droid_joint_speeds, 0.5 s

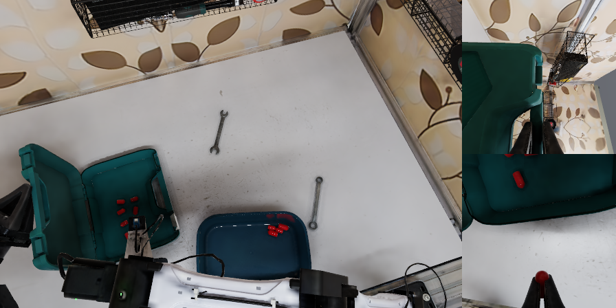R joints 67 139 126 -65 2 75, 215 174 78, 13 20 -97, -14 -97 -22, 5. L joints 22 102 38 68 65 -97, 406 310 214, 73 -68 5, 0 7 100, 14. Camera 159 -4 768, 35 -10 -93, -29 -96 0

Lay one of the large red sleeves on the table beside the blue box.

[0.00, 0.05, -0.28, 0.19, 0.00, 0.01, 1.00, 0.00, 0.00, 0.00, 0.00, 0.00, 0.00, 1.00]
